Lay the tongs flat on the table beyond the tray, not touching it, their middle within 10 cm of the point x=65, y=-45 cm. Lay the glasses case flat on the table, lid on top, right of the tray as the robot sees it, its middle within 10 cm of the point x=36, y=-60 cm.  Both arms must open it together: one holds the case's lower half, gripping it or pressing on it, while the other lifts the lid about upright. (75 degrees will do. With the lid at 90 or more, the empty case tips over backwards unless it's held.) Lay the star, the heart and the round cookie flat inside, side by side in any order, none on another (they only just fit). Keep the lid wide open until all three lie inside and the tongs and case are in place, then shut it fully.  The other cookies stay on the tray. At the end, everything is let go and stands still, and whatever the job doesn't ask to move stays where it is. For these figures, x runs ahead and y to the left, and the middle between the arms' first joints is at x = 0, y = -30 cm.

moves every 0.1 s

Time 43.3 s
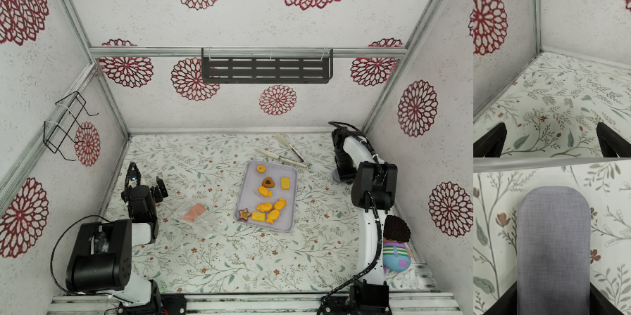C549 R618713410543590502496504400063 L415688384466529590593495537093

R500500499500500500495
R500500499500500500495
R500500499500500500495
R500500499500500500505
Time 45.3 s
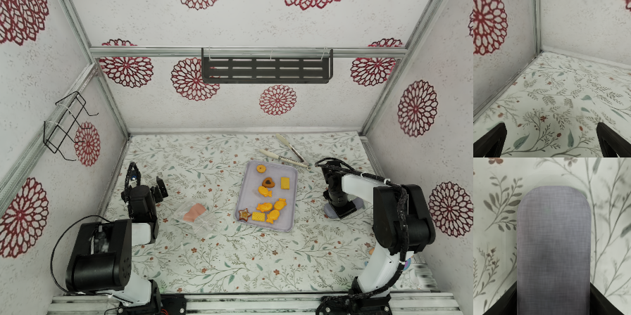C549 R599713373538591516537501407063 L415688384466529590593495537093

R495498512504498500500
R495498510503498500500
R495498509502498500500
R495498508
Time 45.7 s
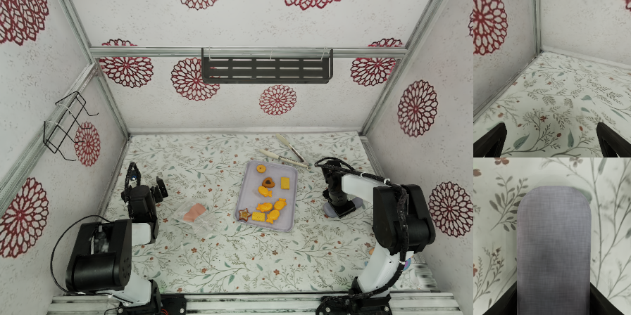C549 R599713374537591517538502408063 L415688384466529590593495537093

R496498508
R498498507
R499499506
R500499505
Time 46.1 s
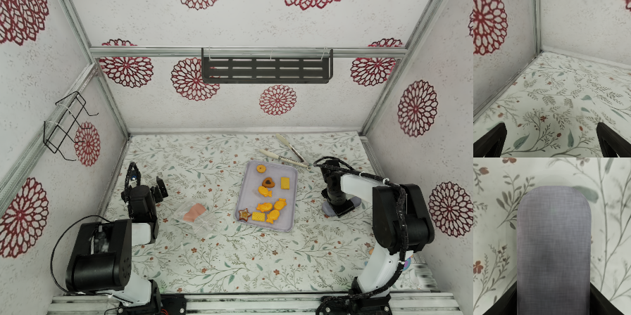C549 R598713375537591519539503408063 L415688384466529590593495537093

R500499503
hold
hold
hold
hold
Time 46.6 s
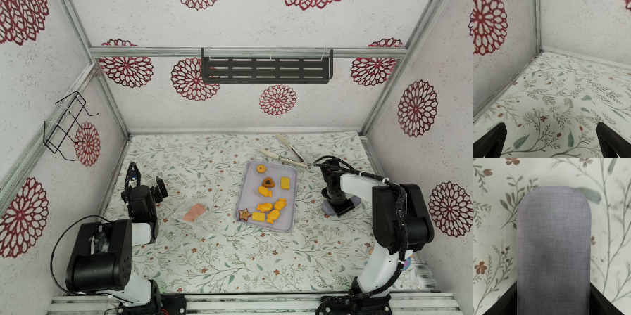C549 R598713376537591519539504408063 L415688384466529590593495537093

R500500500500500499520 L529500498498507501483
R500500500500500499520 L558501495497514502483
R503500501497501504513 L581501492496519503491
R507500501493501508500 L584501489495520503500
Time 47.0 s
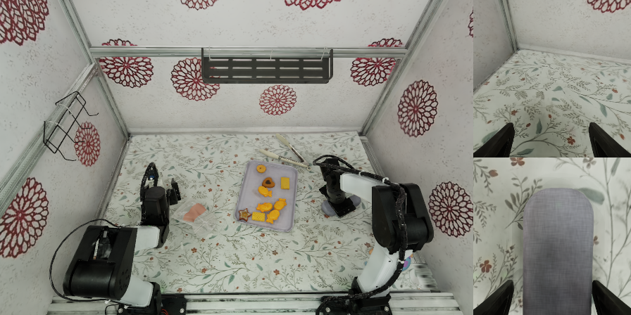C549 R597712378536591520540504408082 L435688384482530594598497519077

R509501500490501512500 L578503488494518504500
R510503496487501514500 L575505488493517504500
R507505492486500515500 L576503490494516504500
R504506491485499517500 L577498494495516503500
